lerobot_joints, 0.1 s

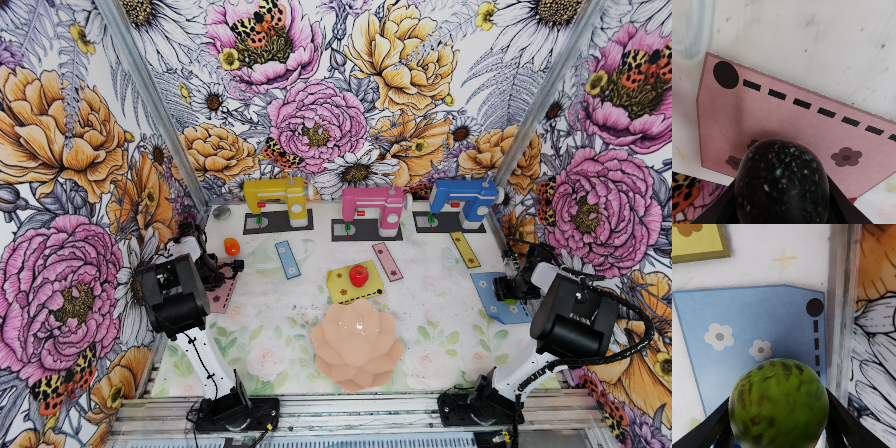R joints -31 99 57 -30 1 -30, 309 -486 39, 27 -16 -95, -4 -99 16, 69. L joints 22 115 80 -46 -1 100, 372 457 31, 13 6 -99, -97 -20 -14, 58. Camera -136 68 912, 64 -2 -76, -2 -100 0
{"right_j1.pos": -31.4, "right_j2.pos": 99.1, "right_j3.pos": 56.7, "right_j4.pos": -30.0, "right_j5.pos": 0.6, "right_j6.pos": -29.9, "right_grip.pos": 73, "left_j1.pos": 22.4, "left_j2.pos": 115.2, "left_j3.pos": 79.6, "left_j4.pos": -45.8, "left_j5.pos": -0.5, "left_j6.pos": 100.2, "left_grip.pos": 61}

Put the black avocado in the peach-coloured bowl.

{"right_j1.pos": -31.4, "right_j2.pos": 98.9, "right_j3.pos": 57.1, "right_j4.pos": -30.6, "right_j5.pos": 0.7, "right_j6.pos": -29.9, "right_grip.pos": 67, "left_j1.pos": 22.4, "left_j2.pos": 115.3, "left_j3.pos": 80.0, "left_j4.pos": -46.1, "left_j5.pos": -0.5, "left_j6.pos": 99.9, "left_grip.pos": 56}
